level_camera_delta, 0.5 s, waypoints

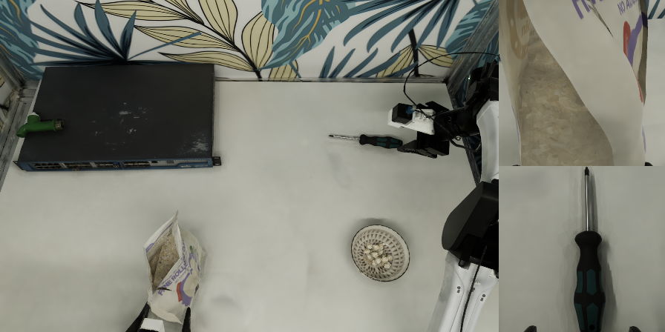R 345 737 471, -49 82 28, 17 -23 96, 56. L -151 751 102, 12 16 98, 99 4 -13, 72. Camera 818, 0 88 47, 100 0 0

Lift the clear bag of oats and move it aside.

R500500500500500500499 L502499500500500499466
